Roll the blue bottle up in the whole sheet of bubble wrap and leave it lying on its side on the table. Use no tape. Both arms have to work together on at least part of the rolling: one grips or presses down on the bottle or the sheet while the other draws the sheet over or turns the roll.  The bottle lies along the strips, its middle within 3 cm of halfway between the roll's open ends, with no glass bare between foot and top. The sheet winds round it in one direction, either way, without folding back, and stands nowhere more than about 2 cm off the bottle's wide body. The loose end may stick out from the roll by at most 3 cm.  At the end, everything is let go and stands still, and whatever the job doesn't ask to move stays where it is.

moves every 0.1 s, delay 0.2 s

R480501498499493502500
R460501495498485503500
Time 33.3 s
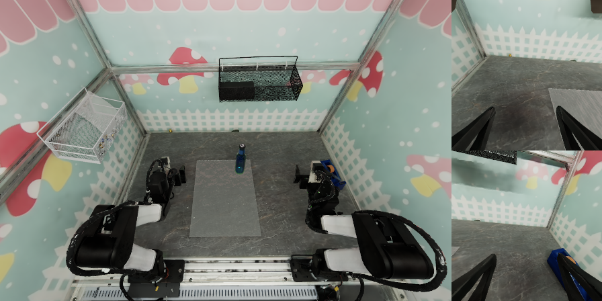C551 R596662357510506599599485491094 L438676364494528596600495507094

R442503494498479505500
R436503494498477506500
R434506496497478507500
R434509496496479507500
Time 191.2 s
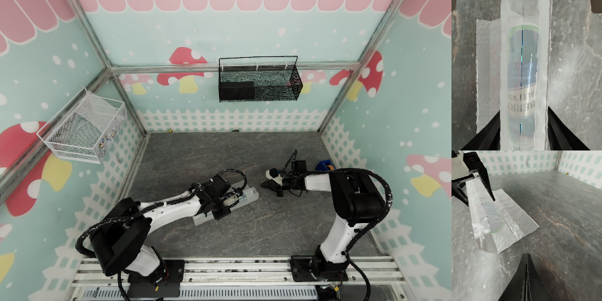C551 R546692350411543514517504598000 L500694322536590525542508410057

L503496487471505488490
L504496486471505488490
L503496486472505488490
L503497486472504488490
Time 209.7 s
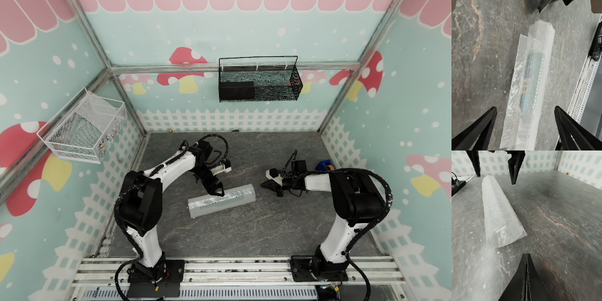C551 R546692350411543514517504598000 L493680337551585489542464417088

L500503500
L500503500
L499503500
L499503499
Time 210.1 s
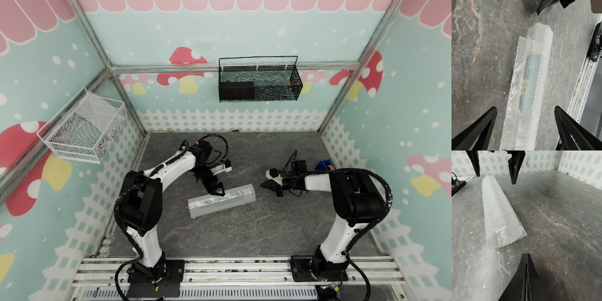C551 R546692350411543514517504598000 L494680337552585489542464417088

L499503499
L499503499
L499503499
L499503499
L504503490510505505500
L509503481521510509500
L511500476529512512500
L514491482535513511500
L510490497536508509506
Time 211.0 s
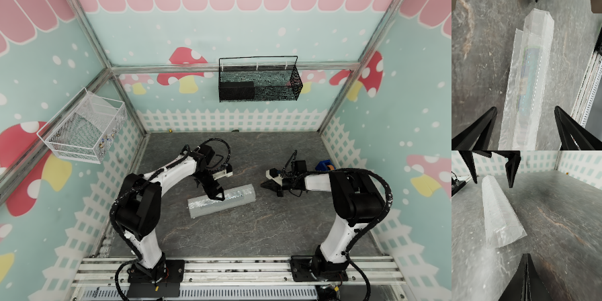C551 R546692350411543514517504598000 L494683332547588492538472412088

L505494505533504509506
L502504511531500509500
L501510513530499508500
L500517514527497506500
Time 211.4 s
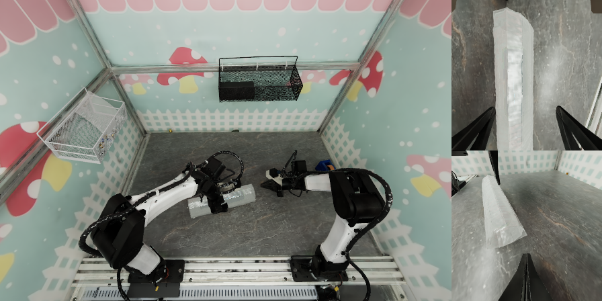C551 R546692350411543514517504598000 L498682324539591513526502404093

L501519516524496504500
L502516519519496501500
L502513519514496499500
L502512517510497499500
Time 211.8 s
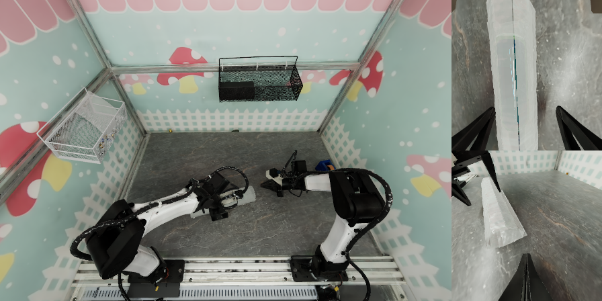C551 R546692350411543514517504598000 L497691324532590531523524406093

L502513516507498500500
L501512513506498501488
L500509510506499501488
L499508507505499501480
